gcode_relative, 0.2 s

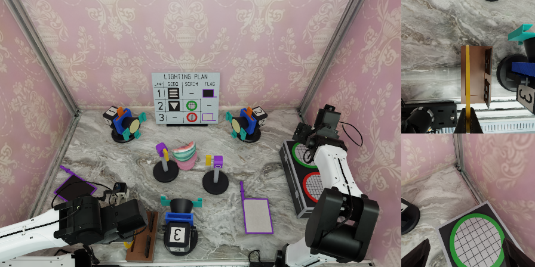R 413 -460 203, 67 -34 -66, -46 -89 -2, 87. L 105 171 170, 34 -2 -94, -2 -100 1, 4. Camera -127 -39 879, 63 -1 -77, -1 -100 1

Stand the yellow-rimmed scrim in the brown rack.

T1 G91 G1 X-5.4 Y-13.2 Z-12.7 A2.3 B0.5 C-1.8 S87.1
T2 G91 G1 X0.0 Y0.0 Z0.0 A0.0 B0.0 C0.0 S0.0
